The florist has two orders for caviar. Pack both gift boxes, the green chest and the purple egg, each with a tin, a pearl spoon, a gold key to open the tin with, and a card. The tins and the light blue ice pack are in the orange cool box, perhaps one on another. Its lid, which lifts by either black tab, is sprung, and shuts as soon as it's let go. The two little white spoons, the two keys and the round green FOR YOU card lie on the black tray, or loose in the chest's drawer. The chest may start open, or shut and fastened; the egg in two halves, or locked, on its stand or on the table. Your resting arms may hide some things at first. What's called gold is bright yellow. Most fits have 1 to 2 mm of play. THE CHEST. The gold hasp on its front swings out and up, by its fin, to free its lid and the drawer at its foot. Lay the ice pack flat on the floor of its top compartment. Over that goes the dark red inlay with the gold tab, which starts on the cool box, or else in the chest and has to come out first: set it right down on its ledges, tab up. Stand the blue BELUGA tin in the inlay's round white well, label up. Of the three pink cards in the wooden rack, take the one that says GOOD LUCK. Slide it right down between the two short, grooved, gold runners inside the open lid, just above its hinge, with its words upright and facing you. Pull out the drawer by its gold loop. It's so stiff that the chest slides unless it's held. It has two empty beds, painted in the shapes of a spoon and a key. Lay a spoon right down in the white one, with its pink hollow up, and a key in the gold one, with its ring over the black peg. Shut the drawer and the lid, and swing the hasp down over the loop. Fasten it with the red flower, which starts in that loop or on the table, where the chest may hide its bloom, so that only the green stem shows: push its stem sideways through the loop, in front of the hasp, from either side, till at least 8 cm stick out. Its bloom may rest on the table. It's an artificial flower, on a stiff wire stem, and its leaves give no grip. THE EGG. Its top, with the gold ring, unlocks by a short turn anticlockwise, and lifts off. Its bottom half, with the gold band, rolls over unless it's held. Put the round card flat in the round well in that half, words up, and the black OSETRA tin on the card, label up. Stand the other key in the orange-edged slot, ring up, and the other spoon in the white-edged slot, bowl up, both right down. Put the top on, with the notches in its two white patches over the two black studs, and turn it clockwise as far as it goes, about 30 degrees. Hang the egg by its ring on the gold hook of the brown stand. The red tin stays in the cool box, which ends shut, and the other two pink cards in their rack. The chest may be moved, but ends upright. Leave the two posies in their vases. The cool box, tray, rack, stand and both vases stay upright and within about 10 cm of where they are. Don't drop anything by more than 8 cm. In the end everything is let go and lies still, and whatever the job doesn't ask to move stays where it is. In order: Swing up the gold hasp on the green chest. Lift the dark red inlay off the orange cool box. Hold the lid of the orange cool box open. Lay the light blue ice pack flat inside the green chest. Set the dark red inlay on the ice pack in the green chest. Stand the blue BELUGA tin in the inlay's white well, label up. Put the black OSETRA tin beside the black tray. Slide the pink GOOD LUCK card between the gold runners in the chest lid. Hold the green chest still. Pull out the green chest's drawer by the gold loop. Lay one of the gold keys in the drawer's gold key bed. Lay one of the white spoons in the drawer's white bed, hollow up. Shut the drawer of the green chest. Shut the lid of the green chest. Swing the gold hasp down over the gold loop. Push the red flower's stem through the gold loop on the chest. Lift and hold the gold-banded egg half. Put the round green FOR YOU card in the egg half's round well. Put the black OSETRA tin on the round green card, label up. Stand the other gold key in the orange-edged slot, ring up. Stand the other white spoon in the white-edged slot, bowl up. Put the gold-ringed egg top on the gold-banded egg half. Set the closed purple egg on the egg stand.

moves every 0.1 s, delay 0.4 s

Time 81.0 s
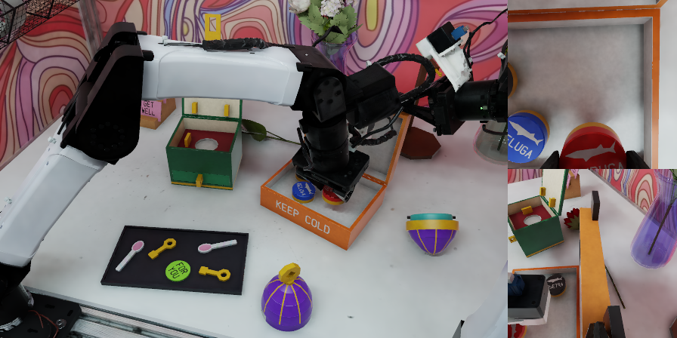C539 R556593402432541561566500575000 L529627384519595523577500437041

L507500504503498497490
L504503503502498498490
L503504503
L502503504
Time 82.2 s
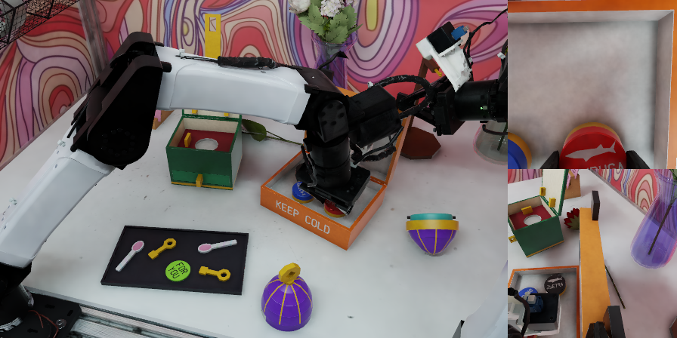C539 R556593402432541561566500575000 L531635385519595524578500438041

L500498502
L500498502
L500498501
L500498501
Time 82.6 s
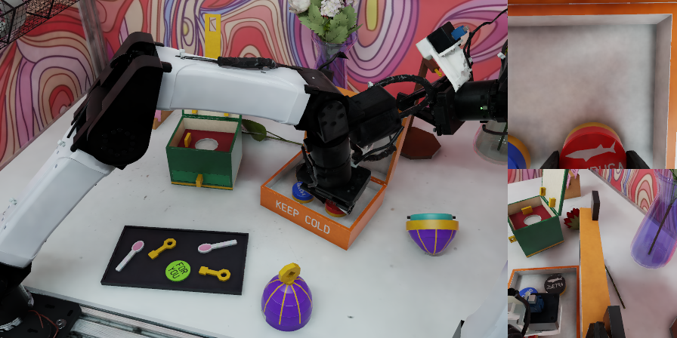C539 R556593402432541561566500575000 L531635385519595524579500438041

L500498501
L500498500
hold
L500498500
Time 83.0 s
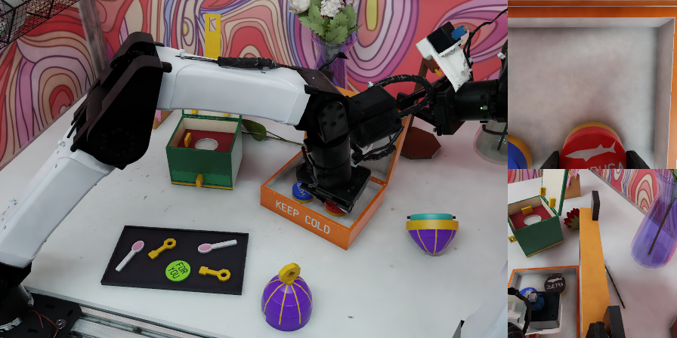C539 R556593402432541561566500575000 L531635385519595525579500439041

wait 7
L501498500
L501498500
L501498500
L501498500
L501498500
L501498500500500500514
L500498500500500501512
L498490498500500501511
L495484495
L493480493
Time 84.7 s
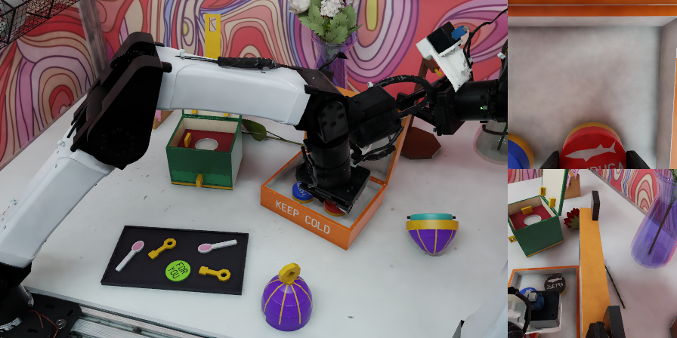C539 R556593402432541561566500575000 L530635385518595525579501439046

L494474492500501500500
L483472497501501498509
L473474501501501497509
L467479505501500498505
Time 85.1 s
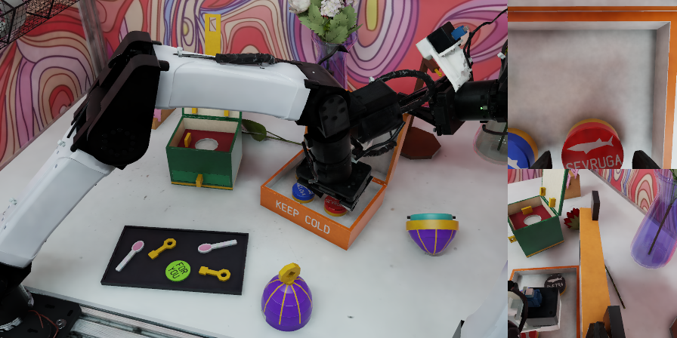C539 R556593402432541561566500575000 L529632385516596524579502439052

L481486506
L486493509
L485499507
L482499505
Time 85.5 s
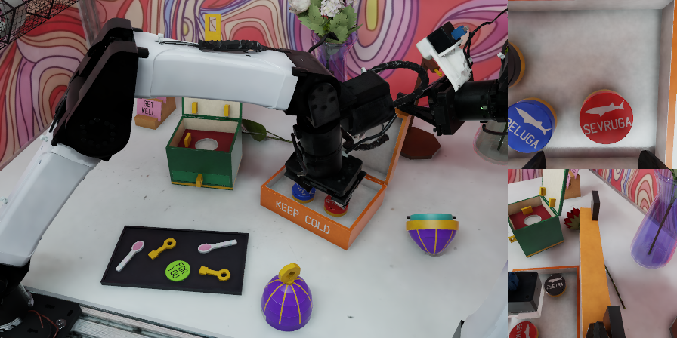C539 R556593402432541561566500575000 L522626383517596525579502439060

L485494505
L490491505500501497500
L492492504
L491495503
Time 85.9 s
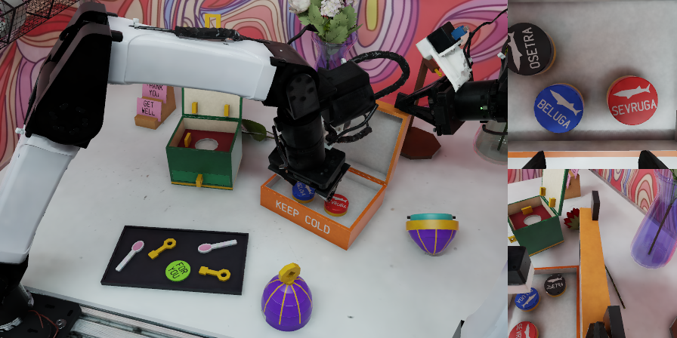C539 R556593402432541561566500575000 L517626385516596525579503439060

L490497503
L489497502
L493496502
L496496501
